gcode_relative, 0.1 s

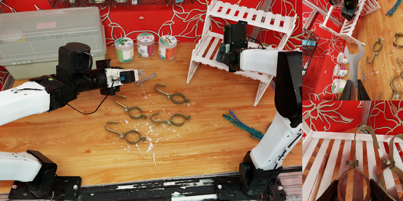R 456 -318 159, 78 -33 -53, -38 -92 0, 50. L 277 63 219, 58 -74 -34, -62 -12 -78, 10. Camera -254 -4 708, 65 -1 -76, 0 -100 1

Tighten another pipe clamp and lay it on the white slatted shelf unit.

T1 G91 G1 X0.1 Y0.3 Z-1.7 A-0.1 B-0.2 C0.0 S7.4
T2 G91 G1 X0.0 Y0.0 Z0.0 A0.0 B0.0 C0.0 S0.0
